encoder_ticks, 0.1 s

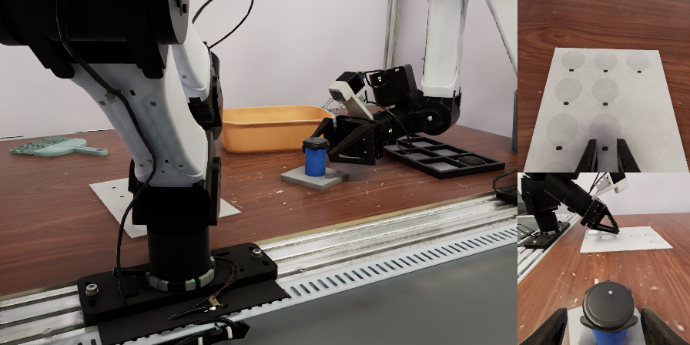R joints 31 118 26 72 -63 -13, 215 -3 50, -8 98 -18, 100 7 -5, 66. L joints -26 40 4 -8 -24 -23, 222 266 31, 77 7 -64, 12 -99 4, 17. Camera -429 419 266, 86 -41 -32, -43 -90 0
2397,3385,2342,2872,1332,1896,66,1753,2506,2099,1961,1775,1783,17

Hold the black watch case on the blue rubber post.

2401,3392,2352,2902,1335,1907,66,1755,2494,2089,1988,1781,1791,17
